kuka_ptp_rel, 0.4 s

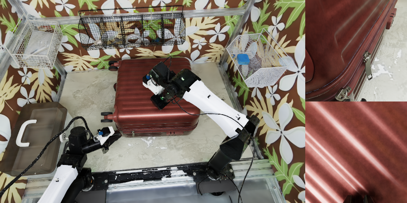R joints 41 94 102 -74 0 0, 278 -55 259, 28 28 -92, 66 -75 -2, 11. L joints -9 35 9 -5 50 32, 183 143 131, 41 -85 -34, -91 -40 -10, 8. Camera -112 -14 888, 53 -3 -85, -7 -100 -2

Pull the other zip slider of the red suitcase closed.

R: GRIP(10.8)
L: PTP_REL {A1 -19.92, A2 0.28, A3 1.20, A4 5.75, A5 -20.46, A6 -10.52}
L: GRIP(2.8)
